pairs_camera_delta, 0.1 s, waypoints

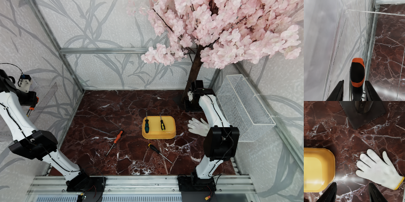R 249 56 869, 0 37 93, 100 -3 1, 50. L -631 1 703, -31 18 93, 95 3 30, 34. Camera 888, 0 -64 -77

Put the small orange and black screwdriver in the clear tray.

R: position x=+0 y=+0 z=+0 rotation rx=+0.0 ry=+0.2 rz=+0.2 grip=+1 | L: position x=+0 y=+2 z=+2 rotation rx=-0.7 ry=+0.5 rz=-0.4 grip=+1
